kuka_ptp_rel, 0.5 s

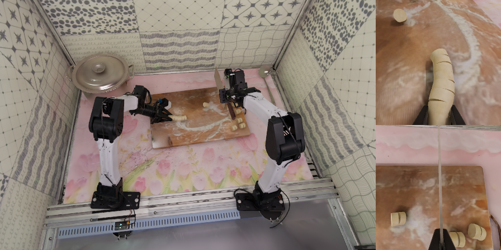R joints 16 105 79 -22 3 3, 477 -175 128, 64 13 -76, 20 -98 0, 3. L joints -9 126 79 -29 59 74, 398 97 35, 0 -88 -48, -100 0 0, 23. Camera -185 20 944, 51 -1 -86, 1 -100 2

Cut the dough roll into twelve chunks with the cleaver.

R: PTP_REL {A1 0.11, A2 -0.19, A3 -0.02, A4 -0.11, A5 -0.04, A6 -0.12}
R: GRIP(0.0)
L: GRIP(22.4)
